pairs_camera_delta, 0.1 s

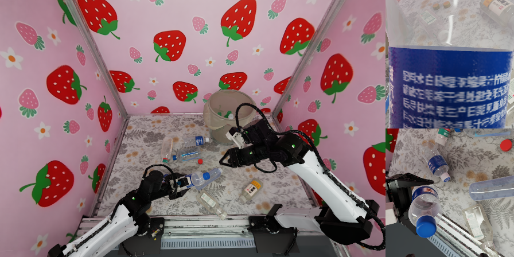R 135 131 620, -62 38 69, 77 8 64, 52. L -31 251 729, 79 -5 61, 31 90 -32, 56. Camera 883, -1 -64 -77

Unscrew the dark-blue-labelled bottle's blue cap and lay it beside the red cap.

R: position x=-9 y=+16 z=-19 rotation rx=-2.7 ry=-5.0 rz=+0.4 grip=+1 | L: position x=+4 y=-3 z=-6 rotation rx=+2.3 ry=+2.5 rz=-0.1 grip=-3
